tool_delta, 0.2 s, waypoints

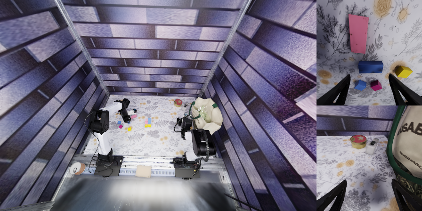R 270 815 489, 19 43 88, 98 -7 -18, 94. L -303 850 498, -1 100 -1, 53 -1 -85, 84. Camera 894, 1 78 63, 100 -2 0

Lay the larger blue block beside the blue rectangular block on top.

R500500500500500500500 L502503513500500500501
